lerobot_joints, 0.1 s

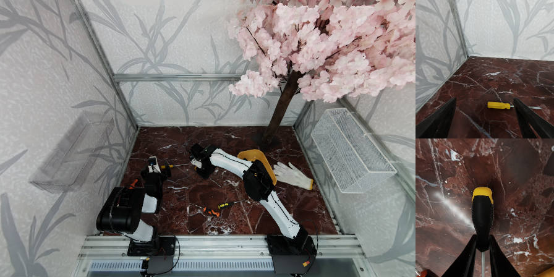R joints 48 143 123 -64 1 -2, 344 71 26, 9 7 -99, 76 -65 2, 20. L joints -3 89 11 65 -16 -1, 358 332 115, 95 22 -21, 22 -98 -4, 95. Camera -115 59 900, 64 0 -77, 0 -100 0
{"right_j1.pos": 48.1, "right_j2.pos": 142.9, "right_j3.pos": 123.5, "right_j4.pos": -63.9, "right_j5.pos": 1.2, "right_j6.pos": -1.7, "right_grip.pos": 21, "left_j1.pos": -2.6, "left_j2.pos": 88.8, "left_j3.pos": 11.2, "left_j4.pos": 65.2, "left_j5.pos": -16.0, "left_j6.pos": -0.9, "left_grip.pos": 100}

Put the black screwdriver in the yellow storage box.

{"right_j1.pos": 42.8, "right_j2.pos": 131.5, "right_j3.pos": 118.1, "right_j4.pos": -67.7, "right_j5.pos": 1.9, "right_j6.pos": -2.2, "right_grip.pos": 0, "left_j1.pos": -2.6, "left_j2.pos": 88.8, "left_j3.pos": 11.2, "left_j4.pos": 65.2, "left_j5.pos": -16.0, "left_j6.pos": -0.9, "left_grip.pos": 100}
